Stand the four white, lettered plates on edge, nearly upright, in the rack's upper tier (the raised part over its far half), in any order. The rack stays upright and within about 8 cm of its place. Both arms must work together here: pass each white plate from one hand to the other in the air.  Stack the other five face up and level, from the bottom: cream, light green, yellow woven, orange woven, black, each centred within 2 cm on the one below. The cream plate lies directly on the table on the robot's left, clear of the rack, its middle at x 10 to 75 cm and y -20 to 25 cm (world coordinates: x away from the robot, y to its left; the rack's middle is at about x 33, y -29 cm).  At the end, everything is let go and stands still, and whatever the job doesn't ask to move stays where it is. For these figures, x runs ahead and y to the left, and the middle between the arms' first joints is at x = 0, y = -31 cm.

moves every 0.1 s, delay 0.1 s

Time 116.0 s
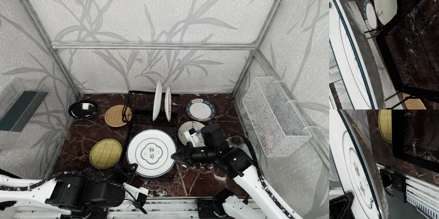C551 R508660312417554514554584490005 L470658309549551571460585466005

R498499500499500501525 L507497497499502496495
R499499500499500501518 L506496498499501497495
R501504499 L498496502
R502505499 L495498503502498501495
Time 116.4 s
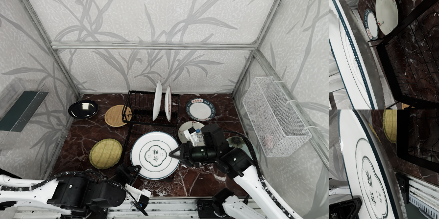C551 R507658313416552515551585492028 L474659308554551567463586464005

R502506499498501498500 L494498504502497502495
R512500497498501498500 L494498504502497502495
R523494496498501498500 L494498504502497502495
R535493502498505498500 L494498504502498501495
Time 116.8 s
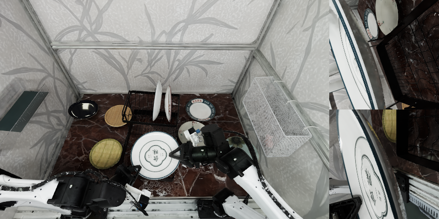C551 R508658313416552515551585490028 L474659308553552567462585464005

R540496507499507498500 L496497503
R534503504498506498500 L497497501
R526514508496506498500 L498492499498499498495
R520521514496506498500 L498487497496499496495
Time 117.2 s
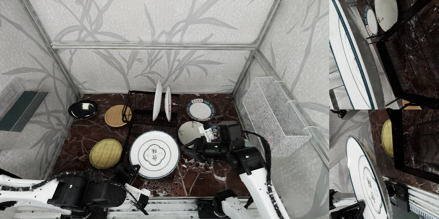C551 R519655318419552526550585485028 L473659308552552568461585465005

R519526524496509499500 L499482496494499494495
R514526519496507499500 L500487496494499495495
R513526521497507499500 L497481494490499492495
R514524524499508499500 L495474492485499489495
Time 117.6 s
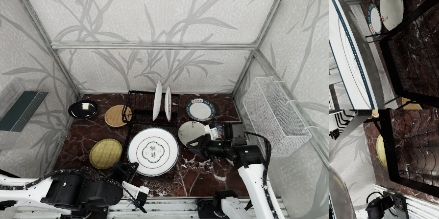C551 R525660325422554532549584477028 L472653308552551568466586462005

R517528530499510499500 L490465493482497485495
R519531532498511499500 L486462495480496482495
R514523523498508499500 L487479497484497488495
R515522524498509498500 L485483500485496489495
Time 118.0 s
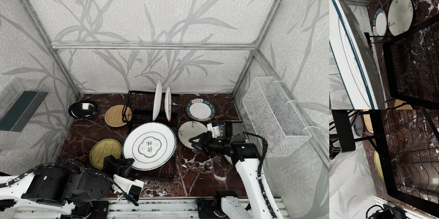C551 R529666333425554538546584472028 L468641308558551564482585450005

R517524526498510498500 L485483500484495488495
R522531530497512498500 L485476504483493485495
R525535532497513498500 L485471506483491481495
R526534532497513497500 L489472509483491480495
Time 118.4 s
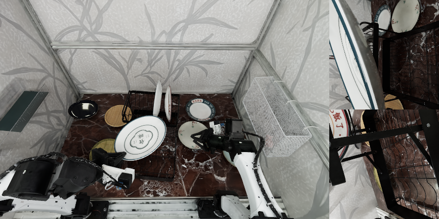C551 R532671341428554543543584467028 L462634310558551564498579439005

R526532533498513497500 L493476509483491481495
R526531533499514497500 L500478512483492481495
R527533532498514497500 L505479512483493480495
R527532531498514497500 L512482516483493480495
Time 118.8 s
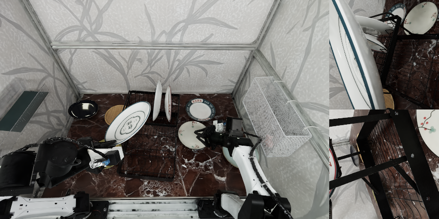C551 R539679352434556550540583461028 L455625316556548568524569431005

R528532532498514497500 L517484518483494480495
R529532530499514498500 L521483521483494479495
R530532530499514498500 L522481523484494478495
R530532529499515498500 L523480525485494476495
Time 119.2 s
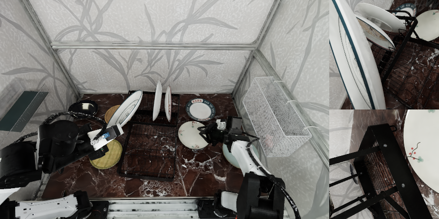C551 R545686362440557556536582455028 L456621324552550569545552428005

R530531530498515497500 L522480528486494476495
R530530529499515497500 L523481531486494475495
R532530529499515497500 L522478532487494474495
R535526530500516496500 L524480534488494474495
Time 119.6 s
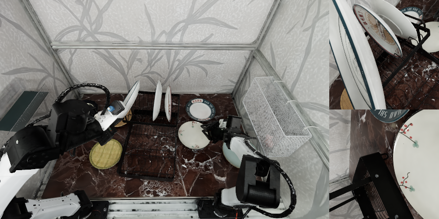C551 R552694371447558562530581450028 L459620334550553569563532429005

R537523531500516496500 L525483536488495474495
R538517532501516496500 L527487538488495474495
R540513535502516495500 L528489540488495474495
R531508525502512496500 L525488527492498479495
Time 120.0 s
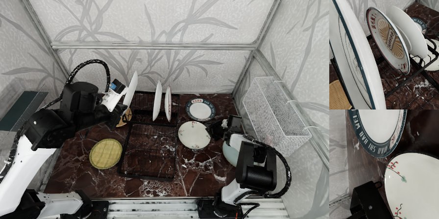C551 R560701380456559567525580446028 L462620346549554568577510437005

R526509522501511496500 L525489525493499480495
R521510519500509496500 L524488522494500481495
R520512519499509496500 L524488525495500481495
R517511514499508497500 L521489520497501484495
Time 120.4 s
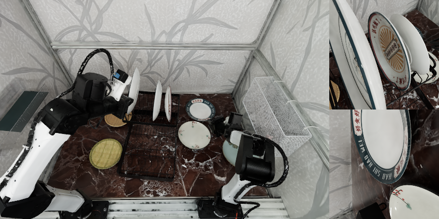C551 R565703388462559572523581446028 L467621354551555566582492443005

R514510511499507497500 L520491517498502486495
R512510510499506497500 L519489514499503487495
R511511511499506497500 L518487514500503487495
R511511509499505497500 L517487514500503489495
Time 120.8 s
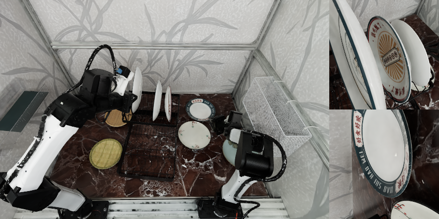C551 R568704391466559574521581445028 L470623359552555565584482448005

R511511508499505497500 L516489512501503490495
R510510507499505497500 L516489511501504490495
R509509507499505498500 L515491510500504490495
R508510507498505498500 L515491511500504491495
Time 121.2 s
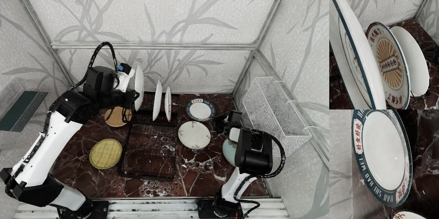C551 R569705394468559575521581445028 L472623361553554565584477451005

R507509506498504498500 L515491510501504492495
R506509504498503498500 L513490507502505493495
R505509501498503498500 L511489504503505493495
R505509500498503498500 L511488503504505494495
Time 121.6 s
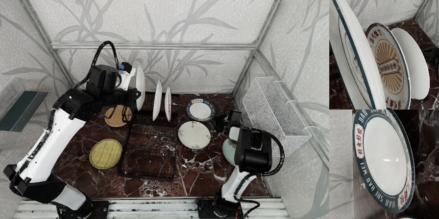C551 R570705396470559575520581445028 L473623363554555564584473453005

R504509500498503498500 L511488503504505494495
R504509500498502498500 L511488503504505494495
R503509499498502498500 L510489502504505495495
R503506499 L507493502503504496495
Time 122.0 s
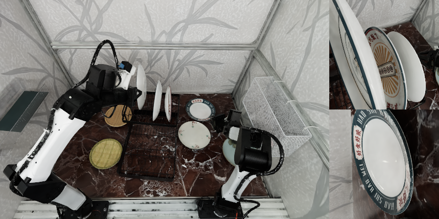C551 R570706396471559575520581444028 L475622364556552564582472451005

R502503499 L505496501501503498495
L502500501
L501503500
L500502500
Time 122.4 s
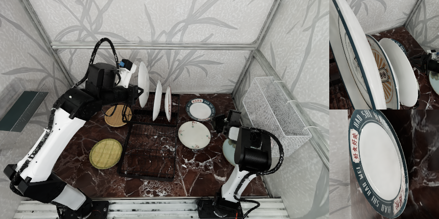C551 R571707396472560575520580443028 L476620364560549564580470448005

R499501499
R499501499
R499501499
R499501499
hold
L499502499
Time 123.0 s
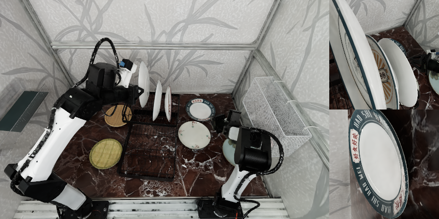C551 R571707396472560575520580443028 L477620364560549563580470448005

L499502499
L499502499
L499502499
L499502500
hold
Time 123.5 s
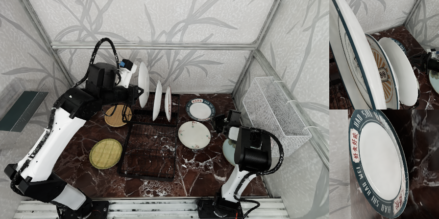C551 R571707396472560575520580443028 L476620364560549563580470448005

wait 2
R499514503 L498509501502501501495
R498527508 L496517502503502503495
R497538512 L495523502504503504495
R497540514 L494518501506503503495
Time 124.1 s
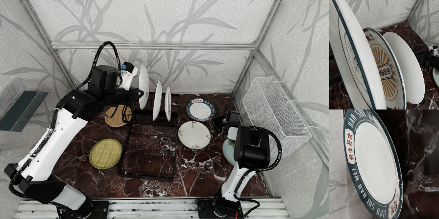C551 R570713397472561574520579442028 L476626365558553562581472448005

R498521515 L496506499508504500495
R499502517505501500500 L498499498509504498495
R497499517 L499497498508503496495
R495499519 L500500498507502496495
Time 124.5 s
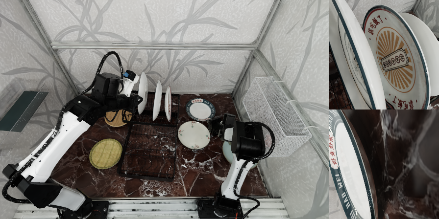C551 R569721400472560574522580444028 L474634366557555561581476446005

R494499520 L500503498506501496495
R495500519 L500505498505501497495
R497501513499502502495 L500504498505501496495
R500502507498502502495 L499501498505501496495
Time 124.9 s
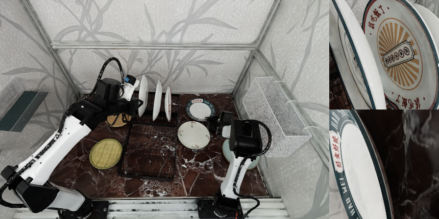C551 R567720405471559575522581445027 L474640366557554561580477445005

R501502503498502502500 L498499498506501496495
R502501503 L499494498506501496495
R502502503499501502483 L499493498505501496495
R502503502499501502483 L498494498505501497495
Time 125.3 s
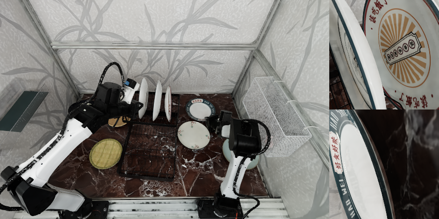C551 R567721406472560575522580445020 L473644366558554561580477445005

R502503502499501502492 L498497497504501497495
R502502502 L498499496504501497495
R503503502 L498501496503500497495
R503503502499501501494 L498500497503500498495
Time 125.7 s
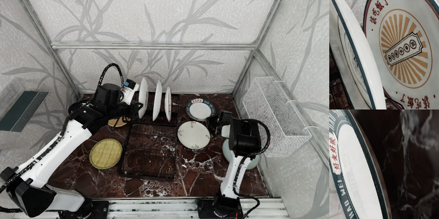C551 R567721405472560575521580444005 L473644366559552562580477444005

R503503502499501501494 L498499497
R503503501 L498499497
R503503501499501501495 L498499497
R502503501 L498499497
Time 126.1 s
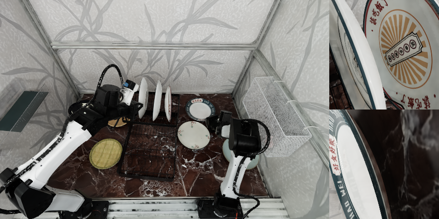C551 R567721406471559575521580444005 L473644366559551563580477444005

R502503501 L498499497501500499519
R501503500 L498499497501500499519
R500503499 L499499498500500499515
R500502498 L499507497
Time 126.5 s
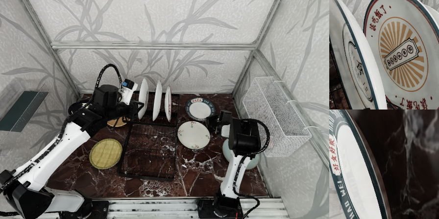C551 R567721406471559575521581445005 L473642366560547565579478443022

R500503498 L500513498496501502500
R500502498 L500514498495501502500
R500502498 L500510499496501501500
R500502498 L501508499497500501500
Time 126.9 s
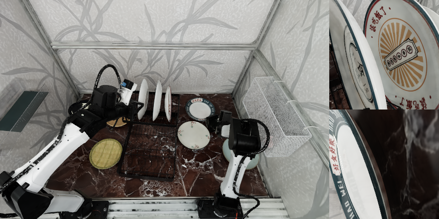C551 R567721406471559575521581445005 L473642366560547565579478443023

R500502498 L501507499497500501500
R500502498 L501507499497500501500
R500502499 L501506500
R500502498 L501504500
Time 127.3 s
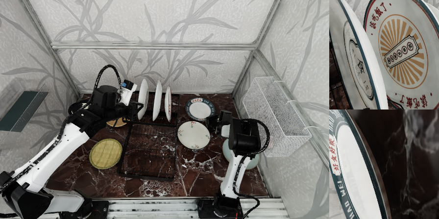C551 R567721406471559575521581445005 L472643366560548564579477443023

R500502498 L502502500
R499502498 L501500500
R500502498 L501498500
R500502498 L501498500
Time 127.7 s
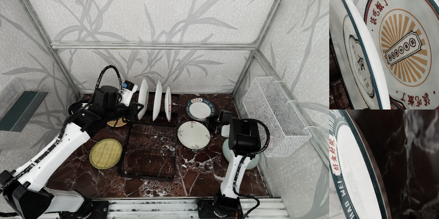C551 R567721406471559575521581445005 L472644366560550563579477444023

R500502498 L501498500
R500502499 L501498500
R500502499 L501498500
R500502499 L501498500
R500502499 L500498501
R500502499 L500498501
R500499500 L494493494
R500497501 L488488487
R501485500501500501496 L481482476502501501500
R501472498503501501496 L474474467503501502500
R499458493506501503496 L476474466506503505500
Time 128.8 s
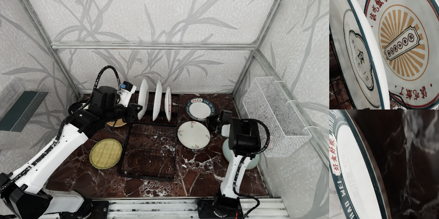C551 R567721406471560574520580443005 L470643362560550562579476444023

R497446491509502505496 L482481468507505508500
R496434493514503506496 L488488473507506510500
R493426495519503507496 L492493475507507512500
R489418496524504508496 L493493476508507512500
